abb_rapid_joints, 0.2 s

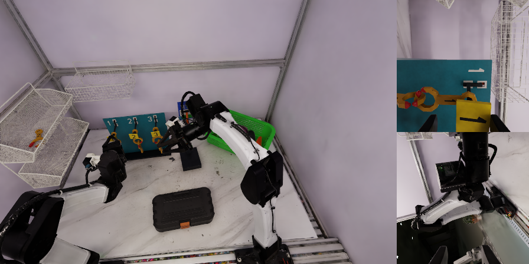R joints 26 111 117 -72 -70 31, 292 27 325, -30 90 -32, -1 -34 -94, 33. L joints -19 88 37 49 -39 -90, 428 265 220, 94 33 -3, 4 -1 100, 47. Camera -126 -65 822, 69 -5 -72, -8 -100 -1
T_ROB_R: MoveAbsJ [26.2,111.3,117.2,-71.7,-69.7,31.2], vmax, fine, tool0;
T_ROB_R: g_MoveTo 32.8;
T_ROB_L: MoveAbsJ [-19.4,87.7,37.0,49.1,-39.2,-89.7], vmax, fine, tool0;
T_ROB_L: g_MoveTo 47.5;

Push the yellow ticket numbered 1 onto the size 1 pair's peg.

T_ROB_R: g_MoveTo 33.3;
T_ROB_L: MoveAbsJ [-22.6,79.2,30.2,49.0,-43.0,-89.7], vmax, fine, tool0;
T_ROB_L: g_MoveTo 48.4;
